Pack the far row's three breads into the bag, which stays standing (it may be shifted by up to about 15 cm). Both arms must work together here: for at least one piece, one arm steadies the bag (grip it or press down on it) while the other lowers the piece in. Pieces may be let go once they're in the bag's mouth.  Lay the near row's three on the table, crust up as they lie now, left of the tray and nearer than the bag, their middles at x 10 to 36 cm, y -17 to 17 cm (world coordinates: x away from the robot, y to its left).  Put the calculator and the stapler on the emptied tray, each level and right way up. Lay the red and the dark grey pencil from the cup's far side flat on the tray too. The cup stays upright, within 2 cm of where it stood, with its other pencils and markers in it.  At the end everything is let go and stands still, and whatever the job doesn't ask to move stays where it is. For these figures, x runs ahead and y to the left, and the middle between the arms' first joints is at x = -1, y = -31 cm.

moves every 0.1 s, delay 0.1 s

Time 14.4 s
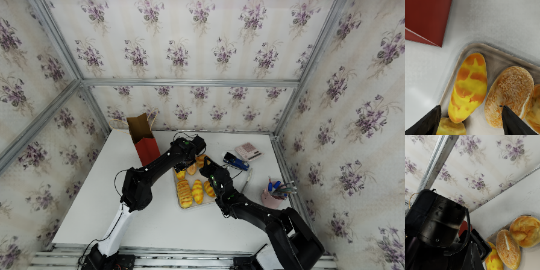C547 R508664370468511594564576513000 L474701379475592531581502559066

L490524512498505498500
L494519515501504497500
L499514516503504496500
L500515513503504497500
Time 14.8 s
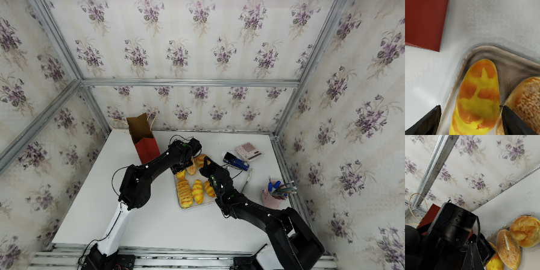C547 R508664370468511594564576513000 L470710381475593528581505558066

L500515511502504498500
L501509509502503499500
L501504507502502499500
L501504505501502499495
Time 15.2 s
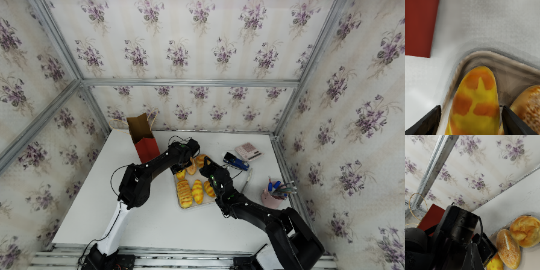C547 R508664370468511594564576513000 L470713384477593529582503557066

L501505503501502500495
L500505503500502500490
L500505502500502500490
L500504502500501500490
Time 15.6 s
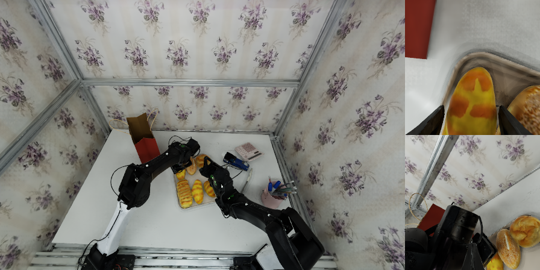C547 R508664370468511594564576513000 L470713384478593530583502556053

L499503500500501500490
L500491500500501500490
L500478500500500500490
L500462498500500501490
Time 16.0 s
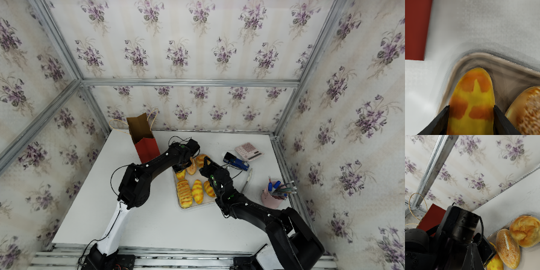C547 R508664370468511594564576513000 L470714384478593530583502555044

L501451496501501501495
L499457493500501502495
L498459485501502504495
L500456480502503505505
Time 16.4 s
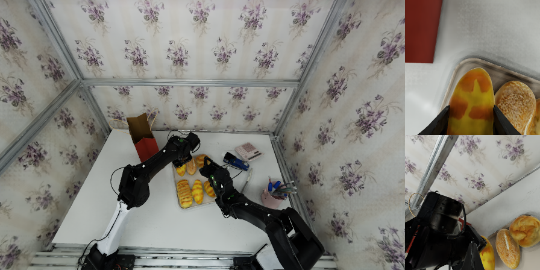C547 R508664370468511594564576513000 L471702386479592532584499555043

L502448479505504505500
L504435478509506504500
L505427477513507503500
L503427477514507504500
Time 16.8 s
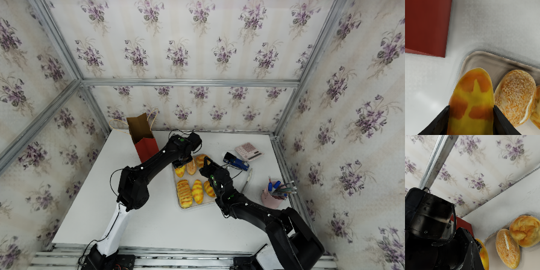C547 R508664370468511594564576513000 L472695380477591533586503551043

R496498500499499502500 L496432478514506505500
R491496501498498505500 L492439480514506507500
R488493501497497507500 L488443481513506508500
R482488503496496511500 L483441485514505507500
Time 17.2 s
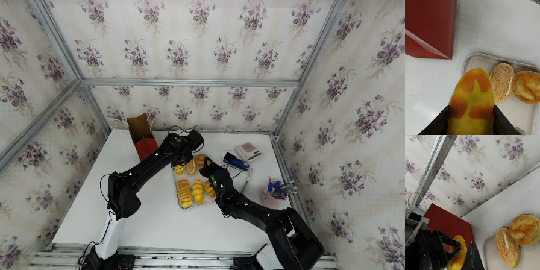C547 R508665370468512594563577511000 L472677373477586546590500544043

R476483503495494514500 L478439489514505507500
R471482503495493515500 L474439491514505507500
R470483502493492516500 L473440493515505507500
R468484502492491517500 L471442495515504507500
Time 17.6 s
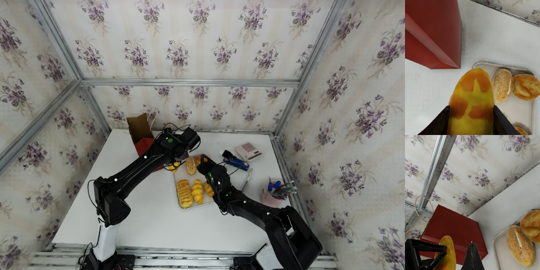C547 R503661371465512593555583510000 L468665371476580555592501539043

R467483502492491518500 L470443497515504506500
R467483502492491518500 L467443501516503506500
R466484501491491518500 L466443502516502505500
R467483501491491518500 L466443503516502505500
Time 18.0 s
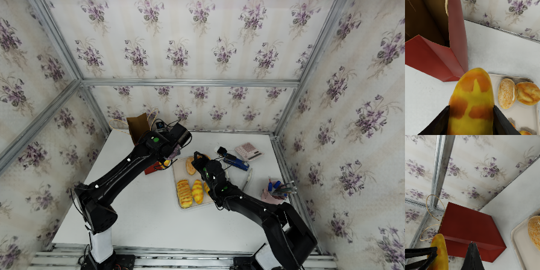C547 R494658373456512589540591507000 L459651371475572564594503534043

R467482500490491518500 L466444504515502505500
R467481500490491518500 L464447504515502505500
R467482500490491518500 L464449504514502504500
R463481500488489519500 L461454504513501503500
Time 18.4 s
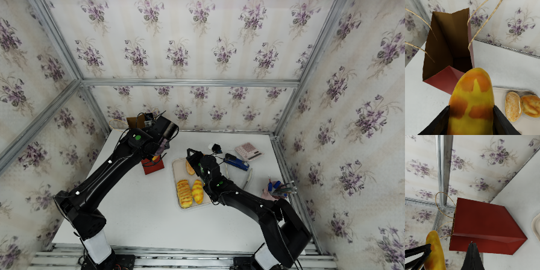C547 R487654374450512586527596503000 L450641373474566571595504532043

R459480501486488521500 L460456504512501502500
R468483499489490516500 L472466502510501501500
R466482498488490517500 L480473501508502500500
R464482498486489517500 L486479501507503498500
